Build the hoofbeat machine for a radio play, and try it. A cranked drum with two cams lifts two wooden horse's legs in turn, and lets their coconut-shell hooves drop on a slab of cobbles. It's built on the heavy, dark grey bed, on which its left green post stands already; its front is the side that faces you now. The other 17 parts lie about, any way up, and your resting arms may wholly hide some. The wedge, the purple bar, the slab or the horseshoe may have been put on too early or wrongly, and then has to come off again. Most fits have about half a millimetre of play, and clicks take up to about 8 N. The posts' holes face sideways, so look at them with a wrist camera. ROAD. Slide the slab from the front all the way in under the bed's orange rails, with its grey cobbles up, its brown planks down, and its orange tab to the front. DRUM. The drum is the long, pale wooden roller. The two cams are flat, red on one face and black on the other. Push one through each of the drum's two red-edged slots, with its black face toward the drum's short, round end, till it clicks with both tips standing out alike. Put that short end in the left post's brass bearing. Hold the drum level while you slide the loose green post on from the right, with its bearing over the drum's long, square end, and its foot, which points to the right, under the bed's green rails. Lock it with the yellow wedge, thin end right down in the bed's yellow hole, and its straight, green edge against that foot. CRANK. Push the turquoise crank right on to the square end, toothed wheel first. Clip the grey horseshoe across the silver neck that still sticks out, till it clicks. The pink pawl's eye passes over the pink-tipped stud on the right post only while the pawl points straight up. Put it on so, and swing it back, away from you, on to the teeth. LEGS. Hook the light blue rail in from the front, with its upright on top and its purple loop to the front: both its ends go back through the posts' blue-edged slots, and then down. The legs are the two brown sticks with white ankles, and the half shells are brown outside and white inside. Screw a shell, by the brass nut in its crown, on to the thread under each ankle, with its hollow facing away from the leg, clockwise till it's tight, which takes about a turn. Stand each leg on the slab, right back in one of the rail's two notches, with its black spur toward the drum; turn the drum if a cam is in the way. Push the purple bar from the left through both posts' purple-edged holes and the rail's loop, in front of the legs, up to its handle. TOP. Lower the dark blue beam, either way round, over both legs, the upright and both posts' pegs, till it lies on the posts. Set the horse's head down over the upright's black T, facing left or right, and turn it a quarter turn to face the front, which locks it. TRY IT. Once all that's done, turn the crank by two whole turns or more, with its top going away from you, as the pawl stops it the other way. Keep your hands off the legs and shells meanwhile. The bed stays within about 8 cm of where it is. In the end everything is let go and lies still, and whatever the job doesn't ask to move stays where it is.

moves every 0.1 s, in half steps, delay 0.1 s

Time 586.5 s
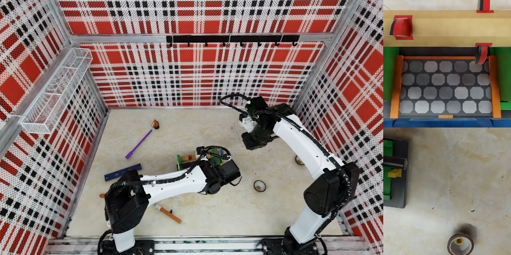C550 R559676367493598517595501532014 L507689349488578561598500520012

L501494503
hold
hold
hold
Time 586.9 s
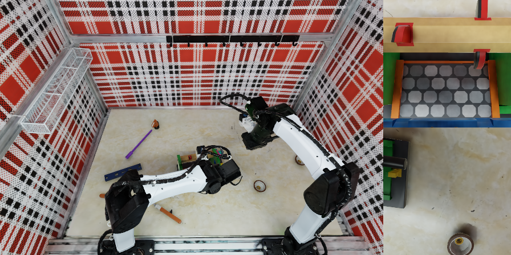C550 R559676367493598517595501532014 L507688350487577562598500520012

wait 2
L499502502
L498500503
L499500506
L499500509498502499490
L498502508
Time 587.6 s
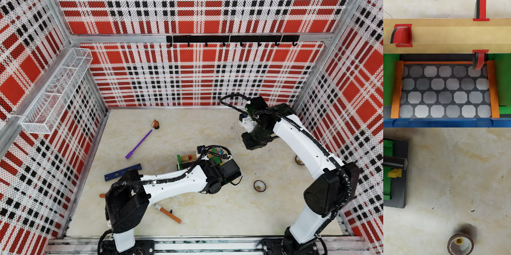C550 R559676367493598517595501532014 L508688350487577562598501520012

L499502506
hold
hold
hold
